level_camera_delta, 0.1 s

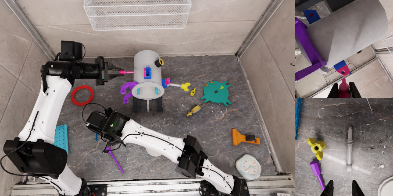R -126 745 188, -10 99 14, 91 3 41, 27. L -106 539 388, 86 44 27, -2 -49 87, 13. Camera 838, 0 89 45, 100 0 0

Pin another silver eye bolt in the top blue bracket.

R497523514503499499501 L500500500500500500487
